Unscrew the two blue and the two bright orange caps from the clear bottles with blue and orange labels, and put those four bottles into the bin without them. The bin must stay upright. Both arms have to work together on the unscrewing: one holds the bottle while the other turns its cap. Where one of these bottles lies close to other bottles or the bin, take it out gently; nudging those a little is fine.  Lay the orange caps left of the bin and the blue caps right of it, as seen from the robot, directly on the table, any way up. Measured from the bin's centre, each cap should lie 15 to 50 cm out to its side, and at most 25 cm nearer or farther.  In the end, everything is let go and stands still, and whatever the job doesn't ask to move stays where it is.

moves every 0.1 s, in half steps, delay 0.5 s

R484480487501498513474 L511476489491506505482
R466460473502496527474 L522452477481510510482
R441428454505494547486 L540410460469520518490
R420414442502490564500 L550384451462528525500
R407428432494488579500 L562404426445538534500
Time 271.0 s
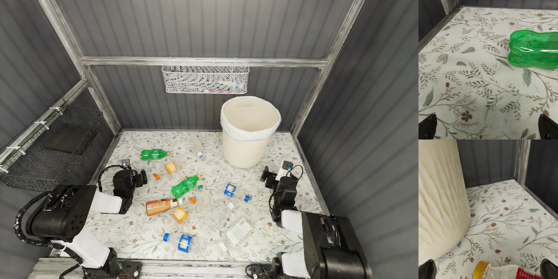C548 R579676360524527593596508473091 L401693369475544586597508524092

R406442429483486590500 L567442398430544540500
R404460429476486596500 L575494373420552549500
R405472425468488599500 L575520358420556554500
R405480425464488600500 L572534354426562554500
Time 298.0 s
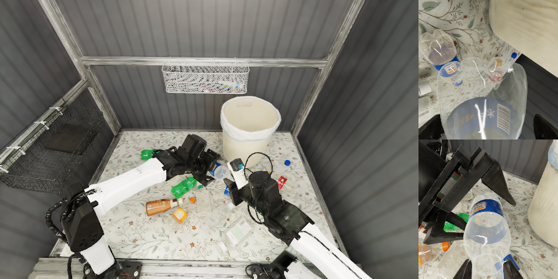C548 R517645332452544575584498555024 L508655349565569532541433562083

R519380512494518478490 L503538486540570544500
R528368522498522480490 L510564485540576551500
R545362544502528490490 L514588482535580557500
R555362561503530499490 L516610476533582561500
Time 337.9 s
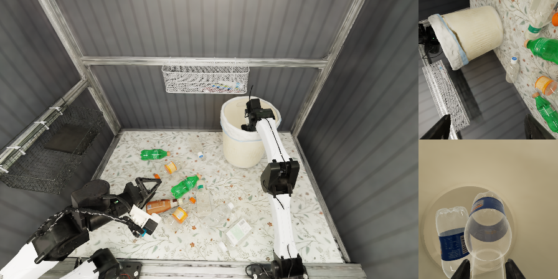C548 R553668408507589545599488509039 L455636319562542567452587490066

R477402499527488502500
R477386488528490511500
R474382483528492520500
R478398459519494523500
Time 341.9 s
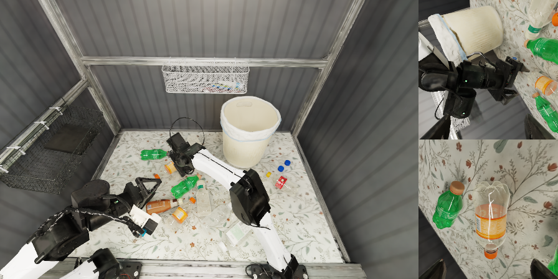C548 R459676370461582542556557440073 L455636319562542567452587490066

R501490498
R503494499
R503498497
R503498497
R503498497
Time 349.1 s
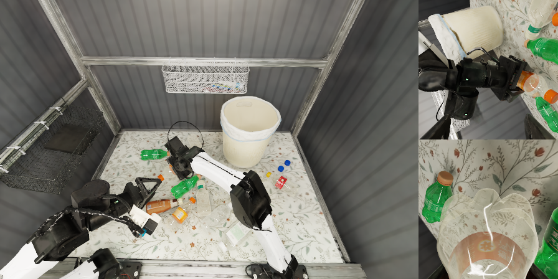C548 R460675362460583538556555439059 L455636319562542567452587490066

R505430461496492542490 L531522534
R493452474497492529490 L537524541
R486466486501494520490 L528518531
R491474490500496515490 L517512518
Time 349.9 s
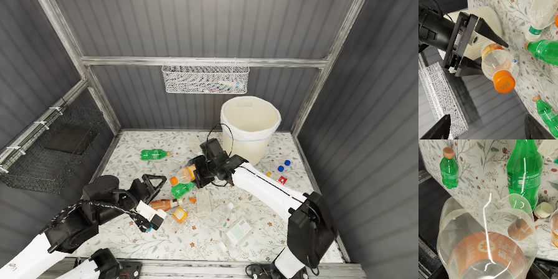C548 R478658345433569529534562430059 L459638323561544566451586489066

R498484499505500504490 L501508503
R499494502 L501502503
L499500502
hold
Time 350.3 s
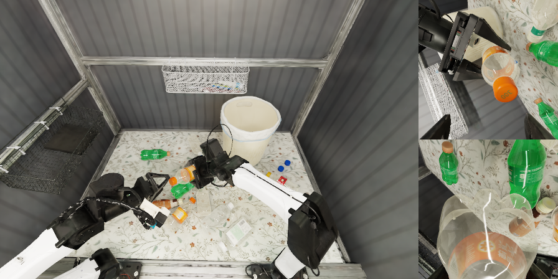C548 R478657344431567527533563429059 L461639324562543566451586489066

hold
hold
L512520513
L525536529
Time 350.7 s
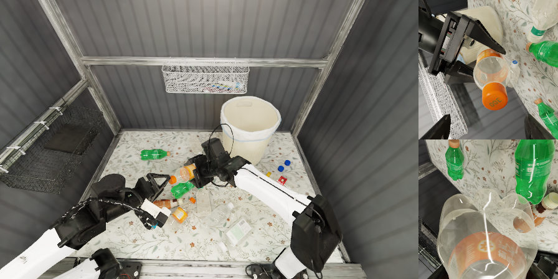C548 R477654344429564528530565430059 L461640325562543566451587490066

L531540536
L534530538
L523506524
L512490513506500496500
L506486507505500498500
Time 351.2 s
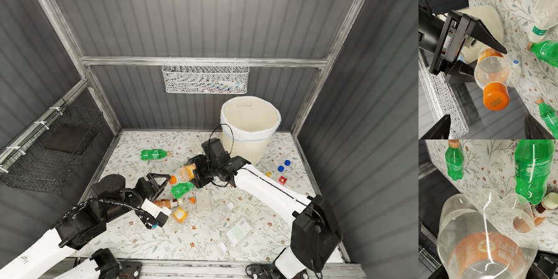C548 R477655344429564528531565430059 L462641325562542567452587490066

L503494503
L504496502502500501460
L504498502502502501460
L504498502500502500460
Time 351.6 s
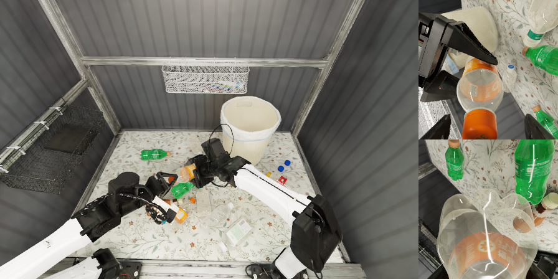C548 R477655344429564528531565430059 L466647330561544566450586488066

L502498501500502500470
L502496501500502500471
L502496501500502500471
L502496501
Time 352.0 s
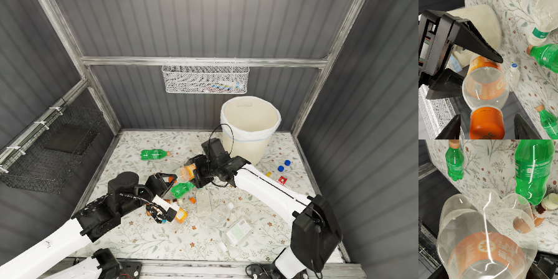C548 R478655344429564529531565431059 L466646331561543567451586489038

L503496499472482469490
L503496497444464436490
L501494498418446410490
L498494499402436395490
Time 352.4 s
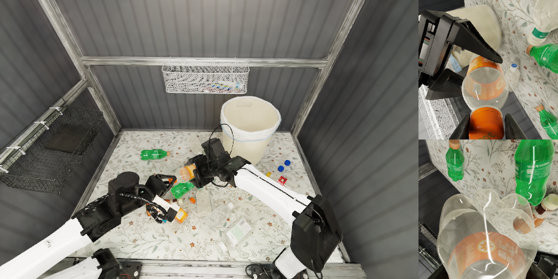C548 R478655344429564529531565431059 L466646331561543567451586489029

L496494498396432389490
L496494498393430385490
L497494497393428385490
L498496495391430385490
L495496496391428385490
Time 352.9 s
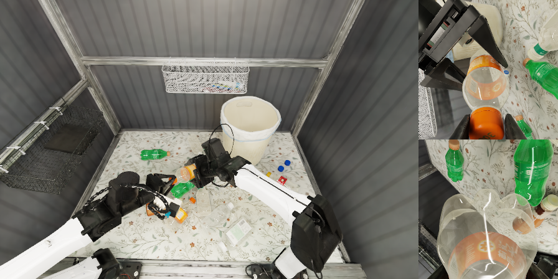C548 R478655344429564529531565431059 L466646331561543566478590462029

R498496499 L495496496391428385490
R496494500 L495496496391428385490
R493494497 L496496494391430385490
R493494497 L491492490422450416490
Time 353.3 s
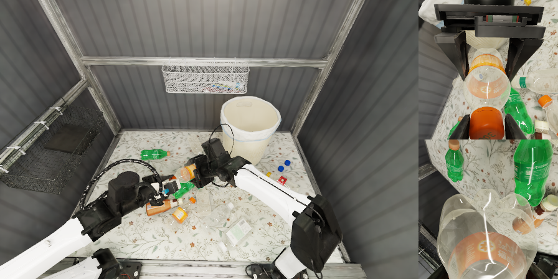C548 R478655344429565529531565431059 L466646331562543566539557427029

R493494497 L487488484450468447490
R493494497 L480484475474484474490
R496496500 L477482471486492486490
R502498505 L478484474493496495490
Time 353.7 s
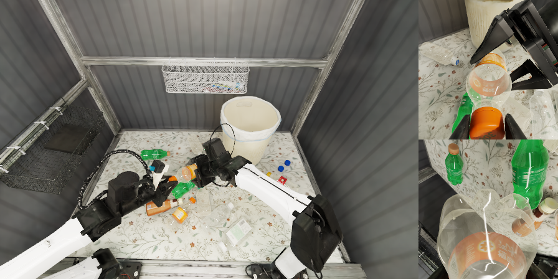C548 R479656345431566530531564430059 L466646331562542566577487437029

R504498506 L481486477
R505500504 L482490480
R505502504 L482492482
R505502504 L482490482
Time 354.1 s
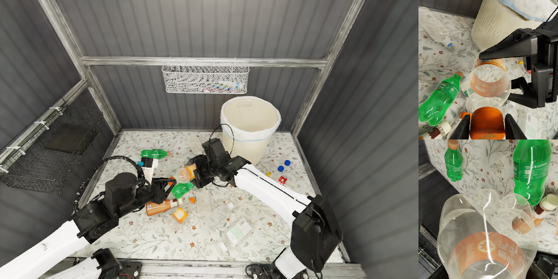C548 R478655344429564528531565430059 L465645329562542567577451459029

R505502504 L482490482
R504502502 L483490482
L486494486
L489496491
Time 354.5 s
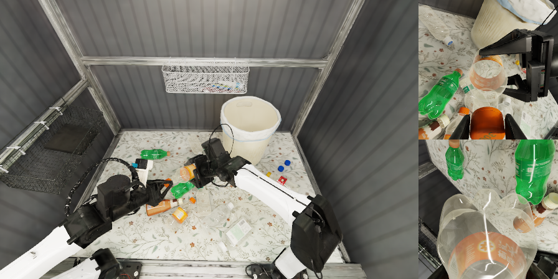C548 R477655344428564528530565431059 L462643327562541567577449460029

L490498494
L491498494
L493496495
L493496495
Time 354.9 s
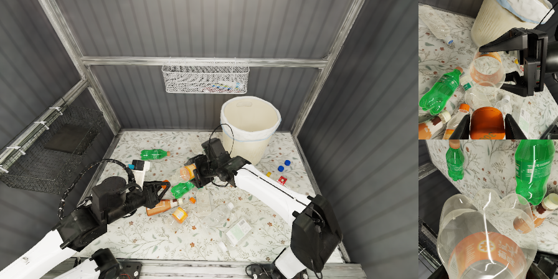C548 R478655344429564529530565431059 L461641325562541566576449460029

L493494495
L495496496
hold
hold
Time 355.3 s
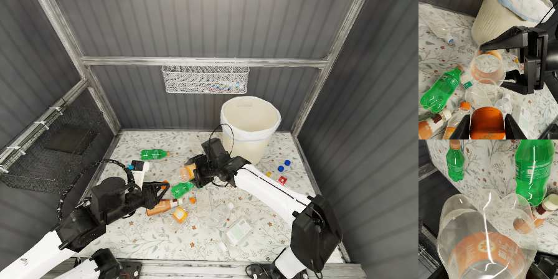C548 R478655344429564529530565431059 L460642324562542566577449461029

hold
hold
hold
R516478513506504496490
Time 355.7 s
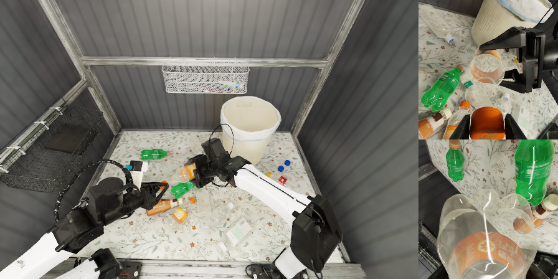C548 R478655344429564529530565430059 L460641323562542566576449460029

R533456524511508489490
R555420544520516482490
R575394559529520475490
R593390564532524470490 L497516524493498506490
R603398561531524465490 L493532549488498513490
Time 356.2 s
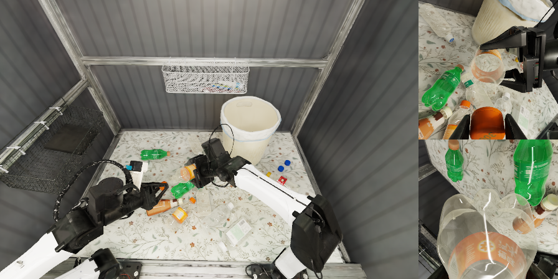C548 R478655344429565529531565430059 L460641323562543566577449461029

R611418562526526463490 L490554582480496522490
R616434566520526463490 L494580599472500532490
R621454575514528465490 L495586604470504537490
R621476584510528465490 L493582603471508540490
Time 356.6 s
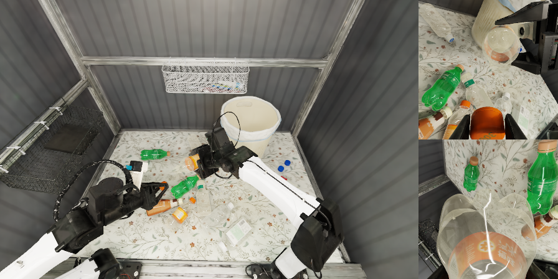C548 R485643351436566540531570435059 L460641323562542566577449461029

R620498588505528467490 L489576601472510543490
R619504589505526472490 L487578601471510544490
R621504590505524476490 L482588598468512547490
R621502590506524479490 L475598593466512551490
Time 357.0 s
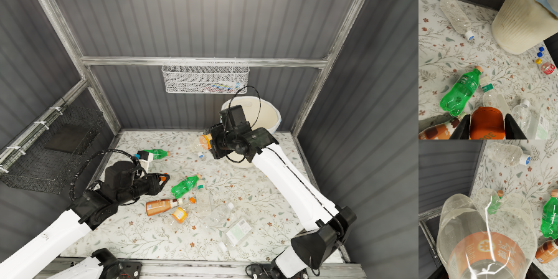C548 R501623362451563560531577444059 L457650338551558564585455473029

R618498593508522481490 L468604589466512551490
R615498594508522481490 L465608585466514551490
R598502583507518483490 L466624562469512544490
R582508570504514484490 L470638542472510536490
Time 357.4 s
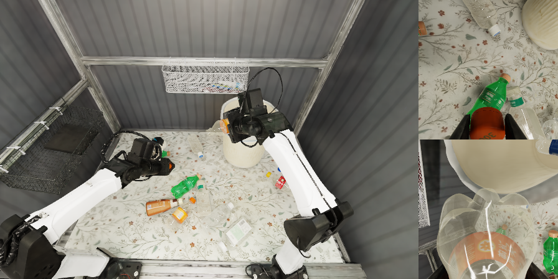C548 R520617376470564570532576444059 L457662359538576553593469478029

R545514542500506489490 L473632508477508525490
R520514525499502493490 L481616499485506516490
R506516513 L484584496492504510490
R504514512 L486572497495502507490
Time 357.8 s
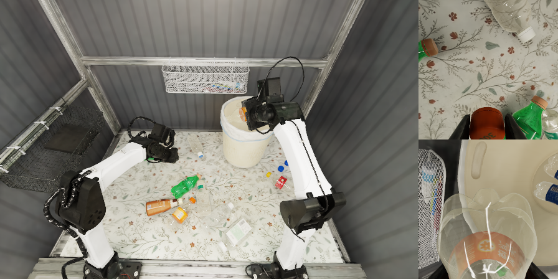C548 R540614390485561577530578444059 L456675378522588541596487476029

R501514513 L487564495495500507490
R501516513 L485564490493500506490
R501516513 L484552485491500507490
R503510510 L485544483491500507490
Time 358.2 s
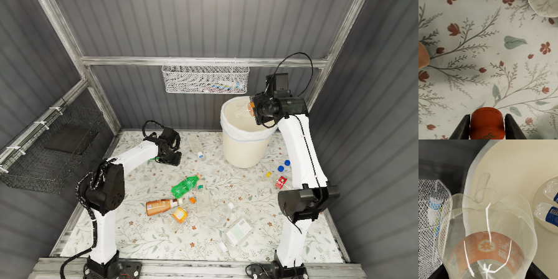C548 R548614395490561579531577445059 L454693383514594532596495473029

R501504507 L483538482491500507490
R500498504 L484536481491500507490
R499494502 L484536481491500507490
R500492500 L483536478489500506490
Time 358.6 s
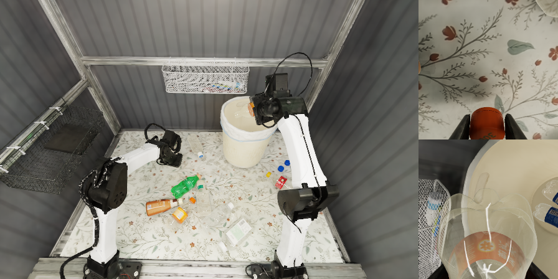C548 R548614396491561578532576444059 L455697385514593534596495472029

R500494500 L484534481489500506490
R500494500 L488524487492500503490
R499494502 L493512491
R500494500 L497504492
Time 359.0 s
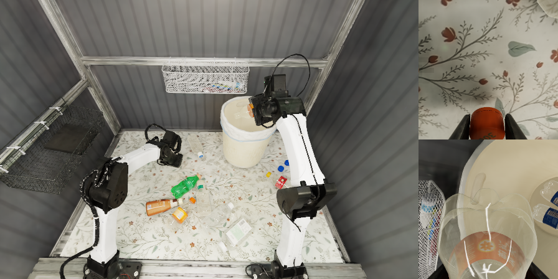C548 R548616397491562578532576443059 L455698385514593534596495472029

R500496500 L500498496
L500498496
L500498496
hold
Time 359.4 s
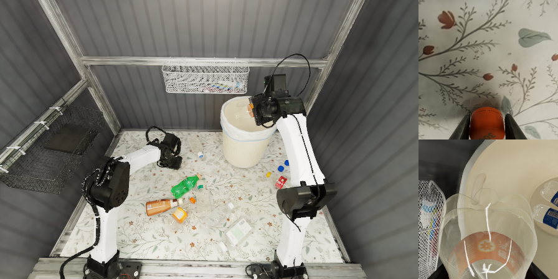C548 R548616397491562578532576443059 L453702383512594531596497473029

hold
hold
hold
L500496500
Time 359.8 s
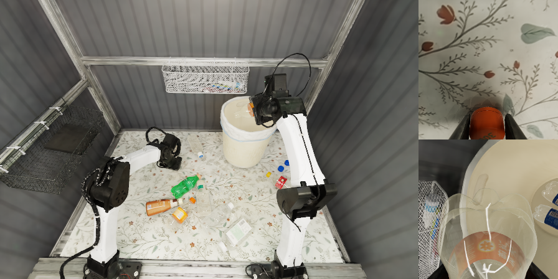C548 R548615397491561578532576444059 L453703383512595530596497473029

hold
hold
hold
hold
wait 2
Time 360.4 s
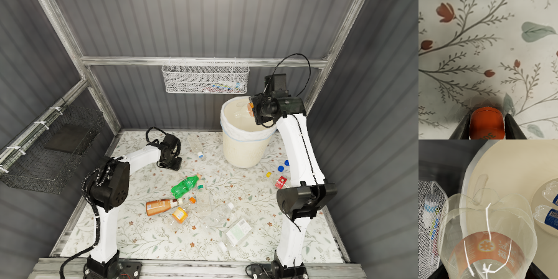C548 R548616397491562578532576444059 L453703383512595530596497473029

hold
R501498503503494493490 L500496500500500500520
R500500506504490484490 L500496500500500500520
R502504512505480472490 L501494498500500500517
R503502514508474464490 L503492503
R503506519508470458490 L504492506
R504512523507470455490 L506490507
R505510524508468454490 L504462506
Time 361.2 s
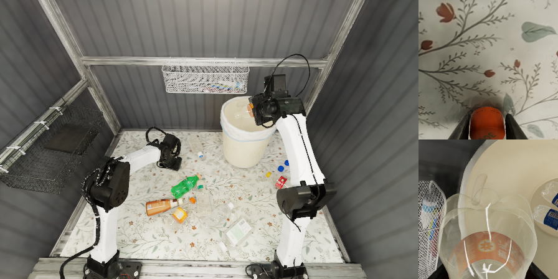C548 R548617398491562578534575444059 L453703382512595530596497473039

R506514528509468452490 L502434501
R508520529505472455490 L499406497507504499500
R508526529503474460490 L499384497512506498500
R508528529502478464490 L498380495513510501500
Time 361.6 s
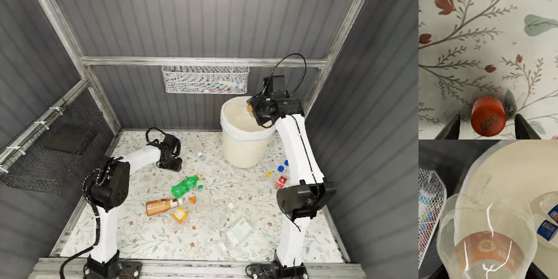C548 R548617399491561579552570451059 L452703382511595528596497473048

R507526526500484474490 L498414495508508501500
R506530528501482470490 L492428484513520505518
R504530532502478464490 L483434472515530510518
R505532536504472458490 L476434462523540513510
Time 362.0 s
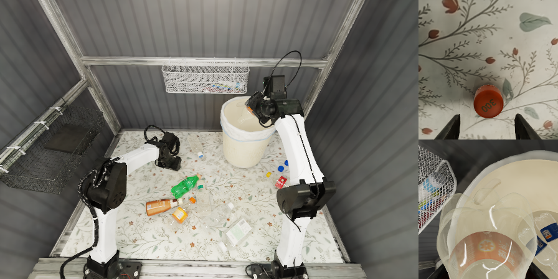C548 R548617401491559581572560464059 L452697380511595528596497472048

R506540539504470454490 L475434466528544516500
R503564545499476465490 L476448473530542517500
R499584549495482476490 L481458484532542517500
R498582547493490486490 L488468497526532515500
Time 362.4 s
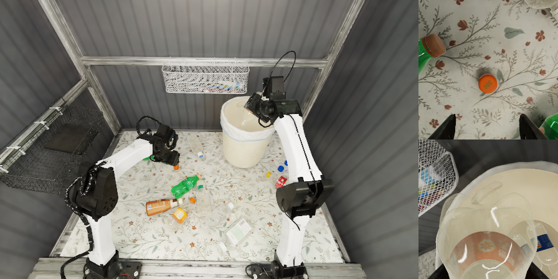C548 R548618403492559581583549473059 L451683378513594532594499466061

R497588550490494494490 L489468500526530515500
R499590551489496500490 L488464502529530514500
R498580547490498503490 L486468497527528513500
R502586538484498502490 L486462497531528515500
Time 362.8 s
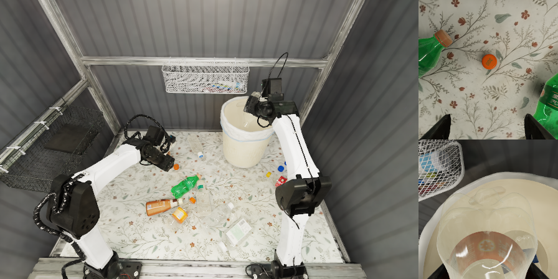C548 R549622406492558581593533486059 L447674369514591538585509448066

R504588528480498502490 L487458499533530515500
R503578519480498501490 L487464499529526514500
R500586515476496495490 L487462499531528515500
R494594515474494489490 L488462497532528517500
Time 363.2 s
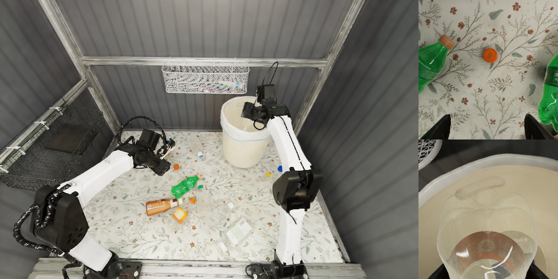C548 R548635412492563577595528487059 L444671365515589544575519436066

R491588516477492488490 L488464497528526516500
R493594501473494487490 L491462501528524516500
R497588490472496489490 L491464505527520513500
R497576486474496489490 L492472503525518512500
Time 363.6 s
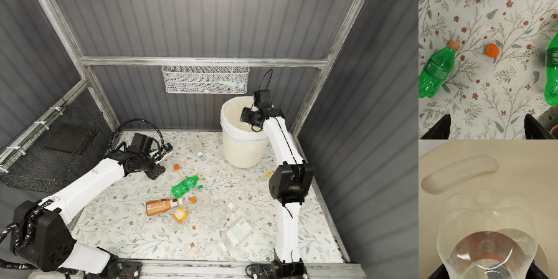C548 R549647416493569572595526485059 L441667361516585551563531429066

R494566487478496491490 L493474506523516512500
R493558486480498492490 L495476511520512508500
R493554484481498494490 L495474511520512508500
R494548483483498495490 L496474509520510508500
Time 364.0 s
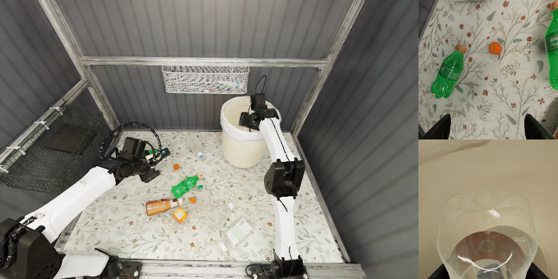C548 R550658419495575566597520485059 L439663357517581557551542425066

R495544481482498497490 L495474507520510508500
R497546481482500497490 L496472509520510508500
R496550479481500499490 L496474509520510508500
R495550481481500499490 L496476509519510508500
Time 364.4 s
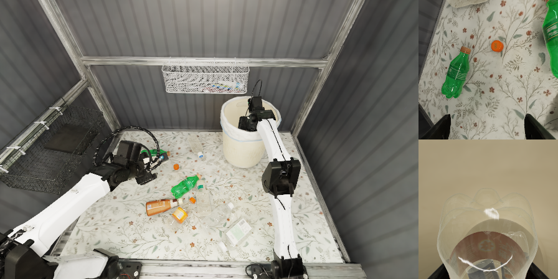C548 R550664418497580560598515485059 L437661355517578560542550424066

R494546483483500500490 L497480512517508505500
R494544483483500500490 L500482515514504502500
R495542485486500498490 L503484519513502499500
R494540487486500498490 L505486519512500498500
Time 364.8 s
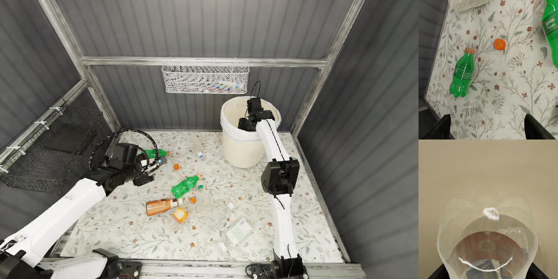C548 R550666417498582557598513485059 L436658353518575563535556424066

R494538489487500499490 L503486519510500497500
R494538489487500499490 L503484519510498497500
R495532491489500500490 L504488517510498497500
R497518492494500500490 L503490514507498499500
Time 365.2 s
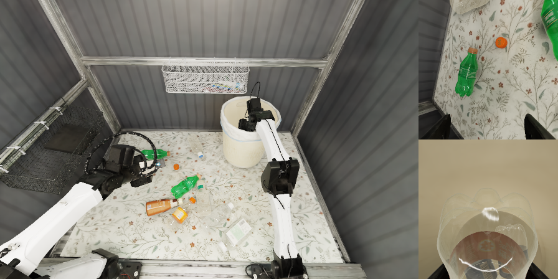C548 R550667416498583556598512485059 L435657352518574565530559425066

R500504496 L503496508
R500492500 L503500503
R500492500
R500492500 L500504500
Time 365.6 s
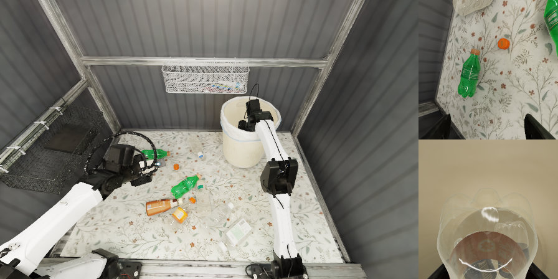C548 R549671415499585553598511484059 L435656353518572567530561426066

R500492500 L500504500
R500492500 L501504498
R500494500 L501504498
R500494500 L500504500
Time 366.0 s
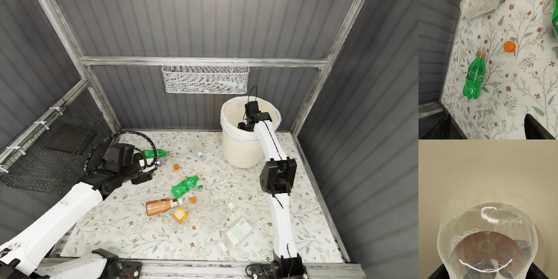C548 R549673415499586550598510484059 L435655355518570569530563429066

R500492500 L498504499
R501486503 L500504500
R500484504
R500486504
R499486502
R501486503
R499488502
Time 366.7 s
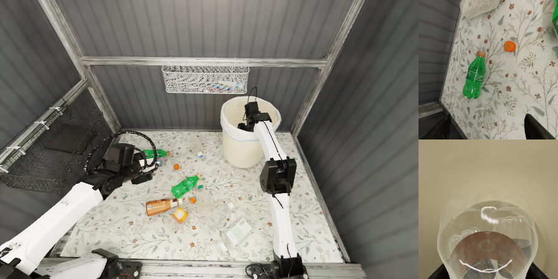C548 R549674414499587549598510484059 L435655355518570569530563429066

R500490500
R500494500
R500494500
R500494500
hold
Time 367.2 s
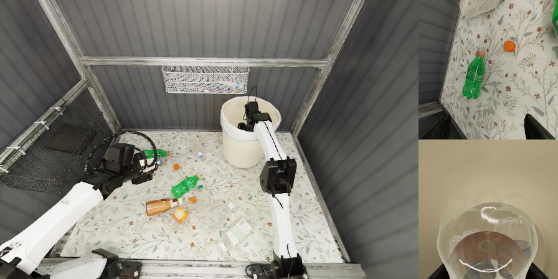C548 R549674415499587550598510484059 L435656355518570569530563428066

hold
R500496500500500500515
R500496500500500500515
R500496500500500500514 L493488486508510507500
R502504496 L486478477515518517500
R499488508506500502500 L476460458527530530500
R498466521516500502500 L465444447538538539500
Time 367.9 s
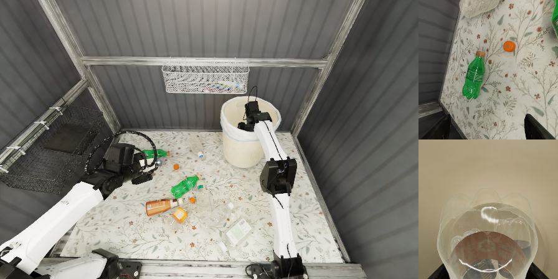C548 R549673415499586551598510484059 L435656355518570569530563428066

R502426520526502511500 L461438441543542548500
R507388516534504518500 L464440440545544553500
R506366502539506522500 L470444440544544557500
R502360496541506525500 L472448441542544560500
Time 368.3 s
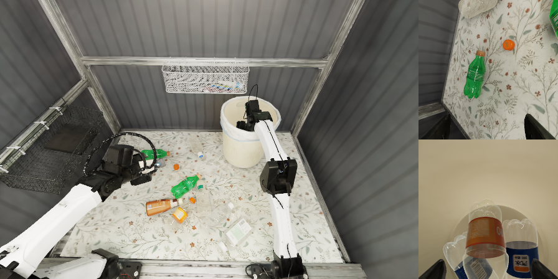C548 R549671415499585552598511484073 L435655353518569570525566429066

R503370493537504520500 L477458450536538554500
R500380494536502512500 L485466457530532549500
R499400470524498505500 L498486473517524533500
R499418439510494497500 L505498487509518521500
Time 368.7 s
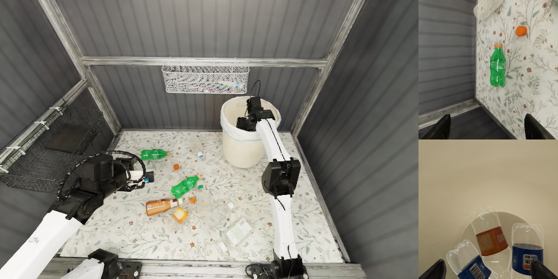C548 R549661416497580560598516485073 L428644344518555581499583444066

R495424412500486489500 L508508497502512512500
R492432393492480482500 L508506497501510507500
R472470378481466466500 L507502499501508503500
R450504374471452454500 L507502499501506503500
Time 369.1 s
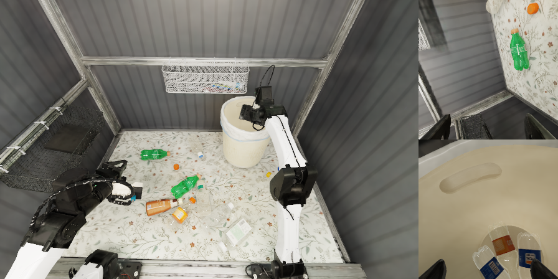C548 R549637412493566575596526486073 L422635336518542589472589463066

R432540380464438444500 L505502498
R431562388462430439500
R436568396465426438500
R441562396468422440500 L502496501
